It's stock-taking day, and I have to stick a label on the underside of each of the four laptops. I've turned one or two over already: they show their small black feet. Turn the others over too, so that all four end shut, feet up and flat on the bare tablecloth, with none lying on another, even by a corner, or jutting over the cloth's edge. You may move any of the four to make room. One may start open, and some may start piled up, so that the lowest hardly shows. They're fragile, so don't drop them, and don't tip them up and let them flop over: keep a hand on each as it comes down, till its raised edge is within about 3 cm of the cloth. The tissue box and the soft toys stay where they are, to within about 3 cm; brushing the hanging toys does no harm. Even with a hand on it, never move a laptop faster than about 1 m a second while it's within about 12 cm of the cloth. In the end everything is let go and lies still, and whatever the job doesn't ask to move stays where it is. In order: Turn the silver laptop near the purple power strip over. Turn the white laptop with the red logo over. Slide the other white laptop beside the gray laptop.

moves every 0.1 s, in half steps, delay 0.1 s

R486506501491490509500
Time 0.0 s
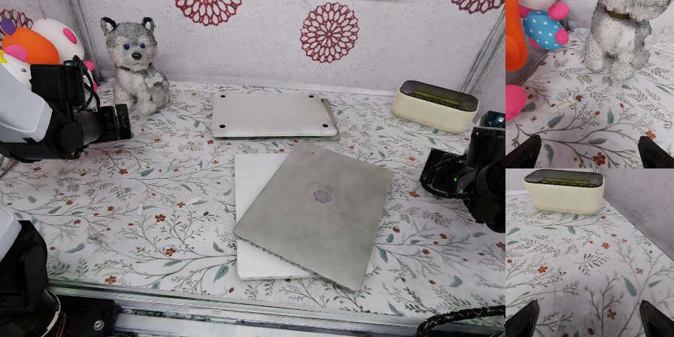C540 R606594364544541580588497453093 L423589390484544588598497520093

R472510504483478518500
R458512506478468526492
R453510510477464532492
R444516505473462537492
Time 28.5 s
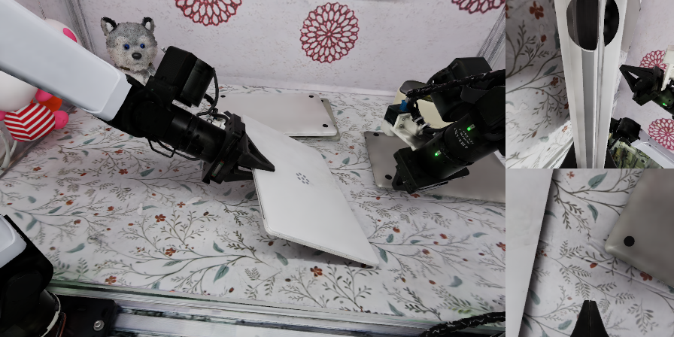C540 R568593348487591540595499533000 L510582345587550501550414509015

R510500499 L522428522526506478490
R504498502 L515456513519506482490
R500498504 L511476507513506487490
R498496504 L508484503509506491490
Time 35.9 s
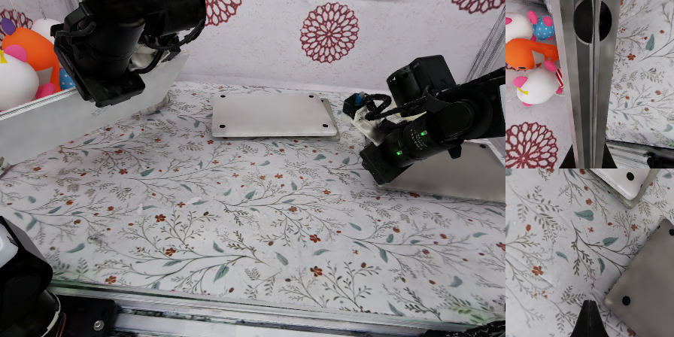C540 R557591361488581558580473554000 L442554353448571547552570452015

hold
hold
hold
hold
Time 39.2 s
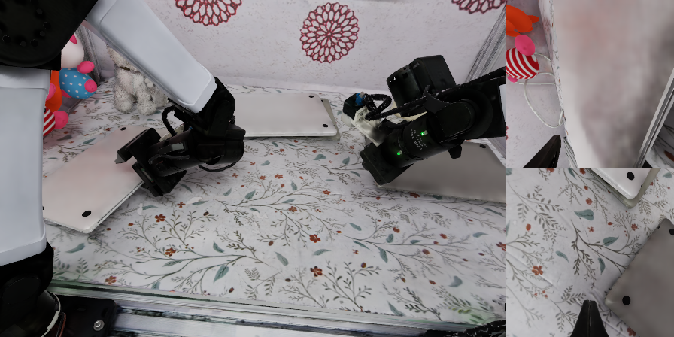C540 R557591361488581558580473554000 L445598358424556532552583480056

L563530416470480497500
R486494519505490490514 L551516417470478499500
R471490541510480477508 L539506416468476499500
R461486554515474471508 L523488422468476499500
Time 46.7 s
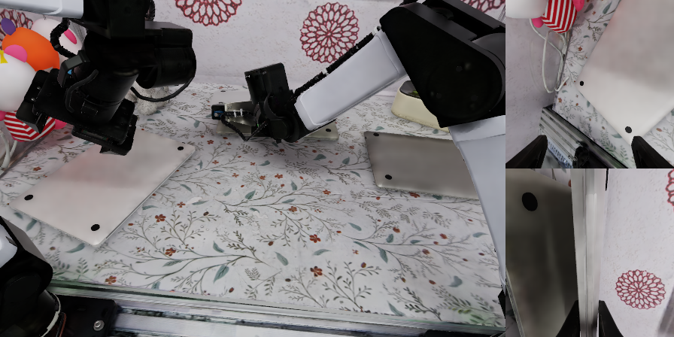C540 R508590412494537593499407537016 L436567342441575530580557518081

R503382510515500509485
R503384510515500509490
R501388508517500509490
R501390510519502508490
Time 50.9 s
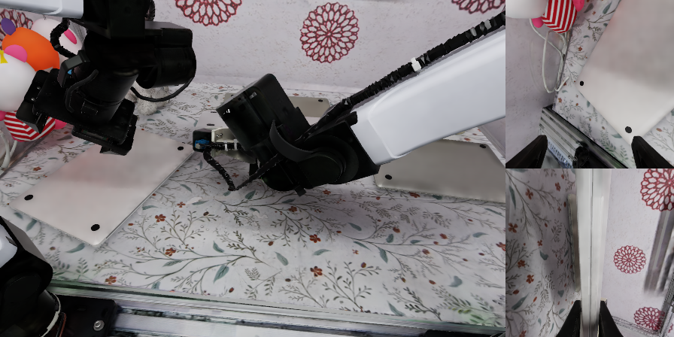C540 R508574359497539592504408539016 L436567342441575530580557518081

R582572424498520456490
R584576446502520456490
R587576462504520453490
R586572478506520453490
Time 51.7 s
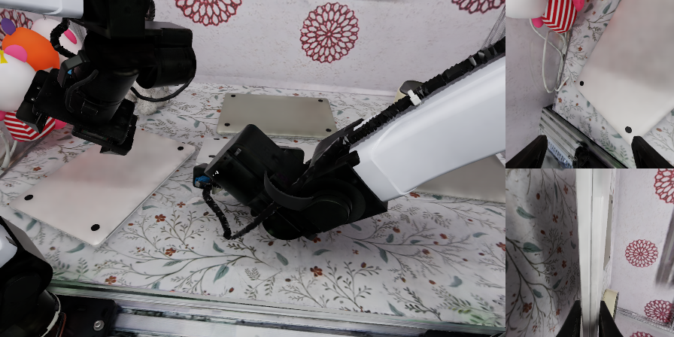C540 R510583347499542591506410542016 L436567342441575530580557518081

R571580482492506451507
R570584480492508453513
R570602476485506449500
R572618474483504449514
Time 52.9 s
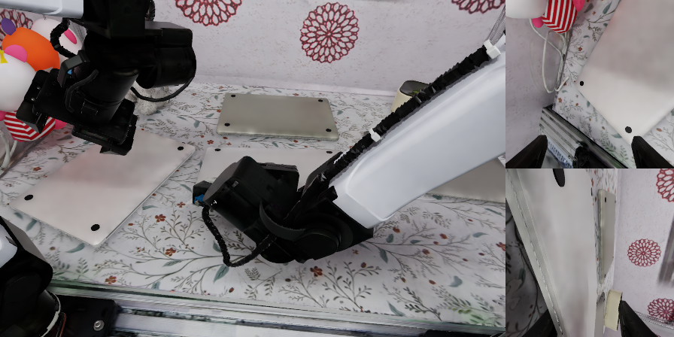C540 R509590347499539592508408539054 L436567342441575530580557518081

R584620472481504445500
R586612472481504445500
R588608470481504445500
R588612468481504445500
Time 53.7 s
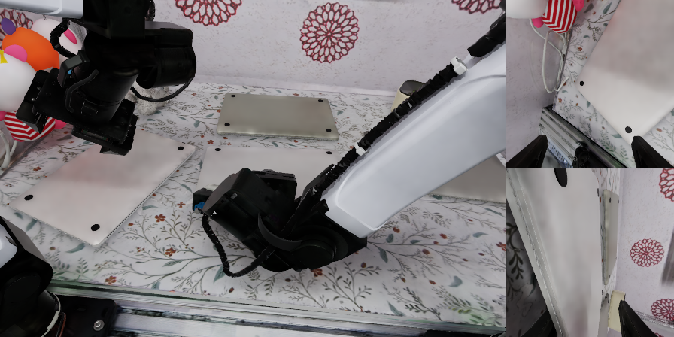C540 R509594347499538592509408538054 L436567342441575530580557518081

R591596444483506441500
R594598433482504437500
R594594445482504437500
R597592435482504435500
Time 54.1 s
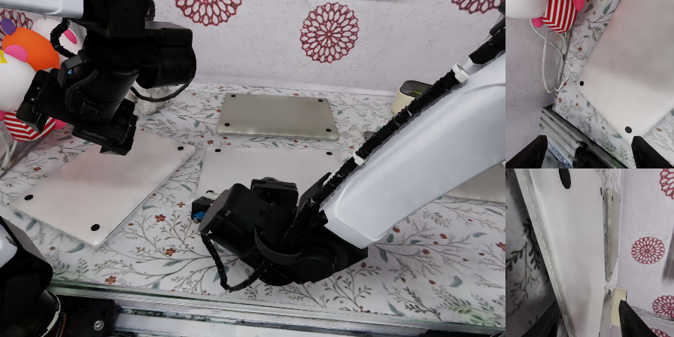C540 R509595342499538592509408538054 L436567342441575530580557518081

R596586433482502435500
R599592441478502432500
R606594454478502430500
R608590470478504430500
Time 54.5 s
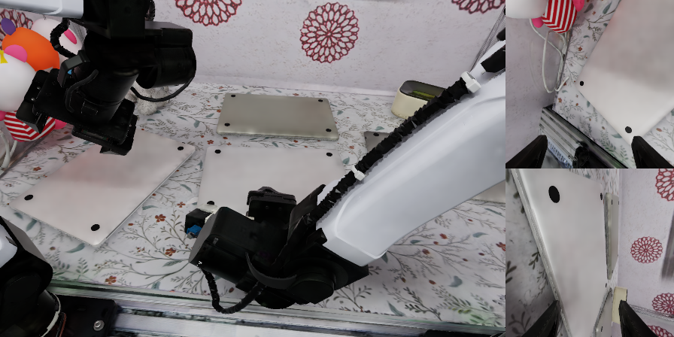C540 R507595336498537593511408537054 L436567342441575530580557518081

R607588458478502430500
R595548457478502436514
R582508457483500441514
R568466470486500451520
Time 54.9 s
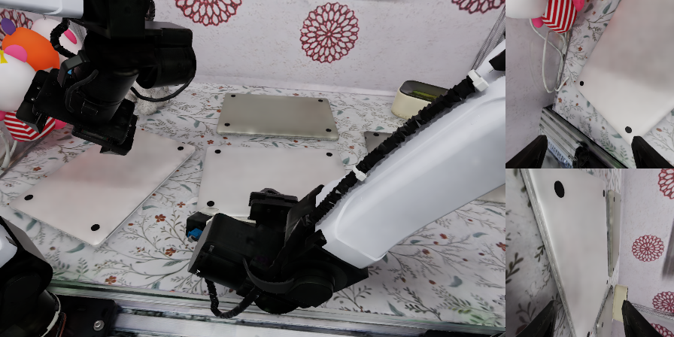C540 R508593335499538592511408538063 L436567342441575530580557518081

R561450483488502455512
R573500485487502445507
R583558485484502431500
R591606480481500421500
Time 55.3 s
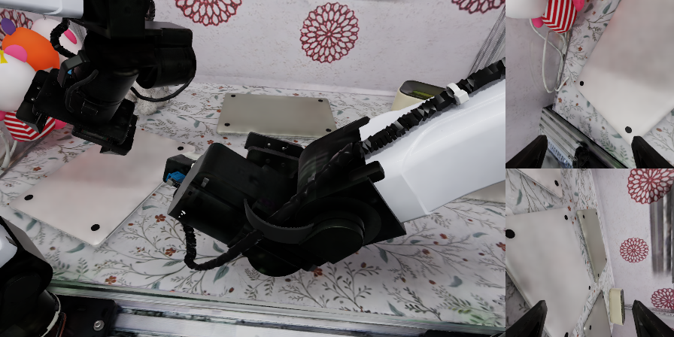C540 R503571334492534594526410535079 L436567342441575530580557518081

R589618480479500420500
R585614480479500424500
R585614482479500424500
R581608483481500427500
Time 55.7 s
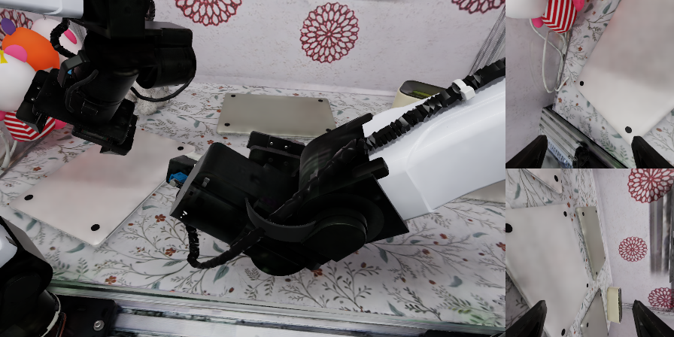C540 R505572334494535594522409535079 L436567342441575530580557518081

R573592483482500435500
R561562487485500447500
R551534489490500459500
R543518492493500464500
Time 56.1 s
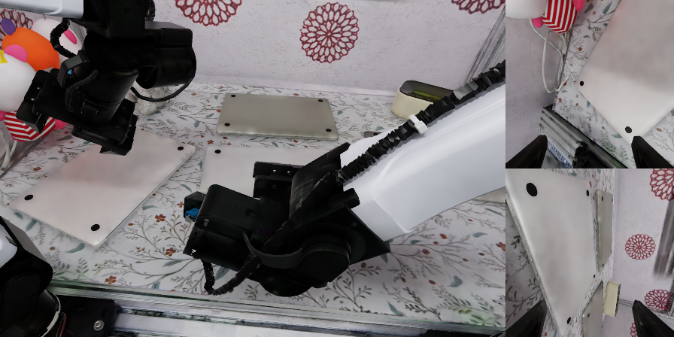C540 R510583333500540592508409540079 L436567342441575530580557518081

R539514492495500468500
R534510495496500472500
R528508496496500478500
R522506498498500482500
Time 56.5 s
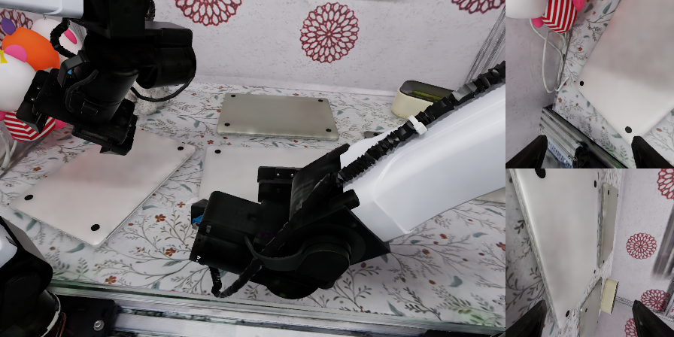C540 R512584332503542591501409542079 L436567342441575530580557518081

R516504499499500486500
R512502499499500490500
R506500499
hold
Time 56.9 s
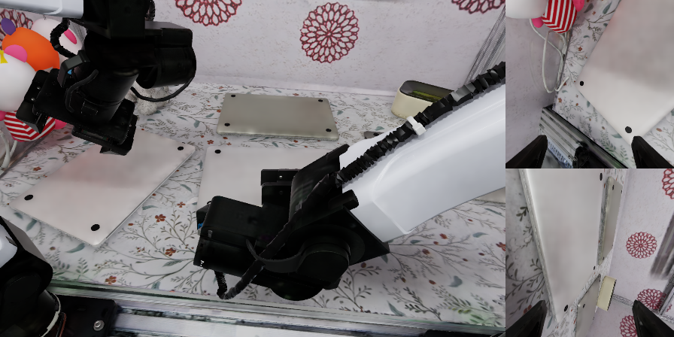C540 R514585332506543590496410543079 L436567342441575530580557518081

hold
hold
hold
hold
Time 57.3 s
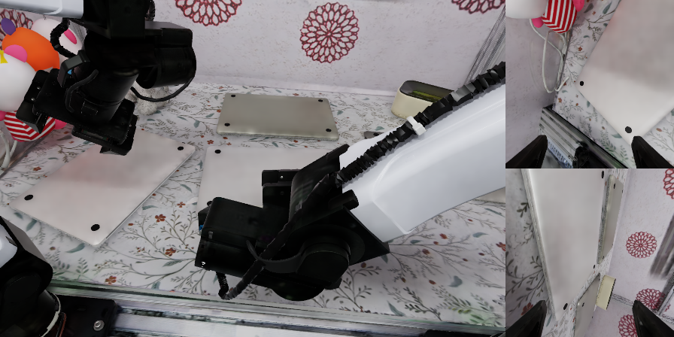C540 R515585332506543590495410543079 L436567342441575530580557518081

hold
hold
hold
hold
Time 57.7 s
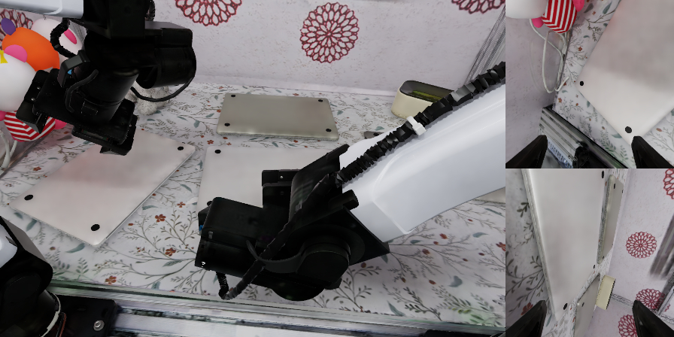C540 R515585332506543590495410543079 L436567342441575530580557518081

hold
hold
hold
hold
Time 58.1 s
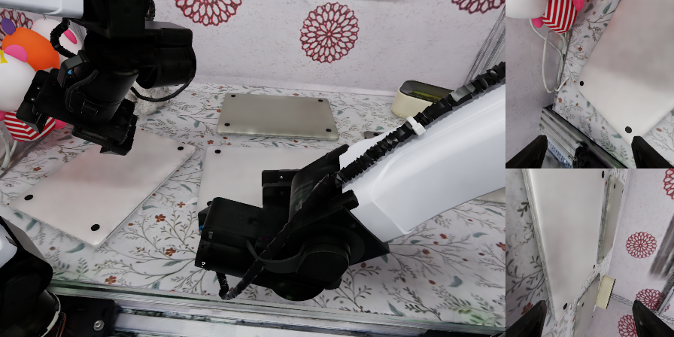C540 R515585332506543590495410543079 L436567342441575530580557518081

hold
hold
hold
hold
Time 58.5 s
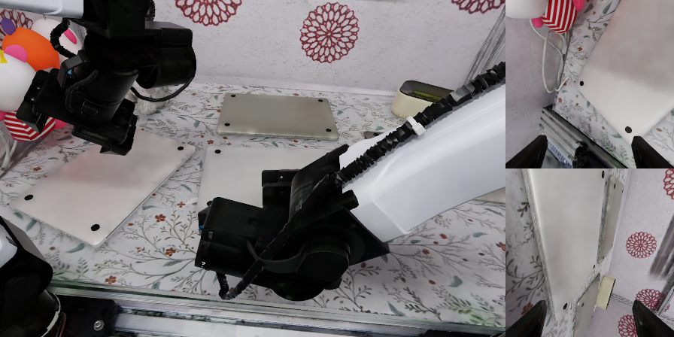C540 R515585332506543590495410543079 L436567342441575530580557518081

done
